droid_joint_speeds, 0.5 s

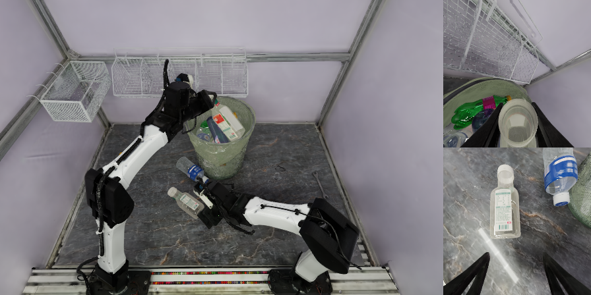R joints 54 90 50 -14 1 4, 231 7 73, 36 46 -81, 77 -64 -2, 83. L joints -29 117 118 -16 4 -44, 538 -3 353, 80 -53 -26, -23 -69 69, 39. Camera -121 -40 885, 62 0 -78, -1 -100 0

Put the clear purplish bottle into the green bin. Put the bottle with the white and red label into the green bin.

[0.05, 0.06, -0.01, 0.07, 0.01, -0.01, 0.10, -0.01, 0.02, -0.06, 0.08, -0.01, 0.01, 0.33]
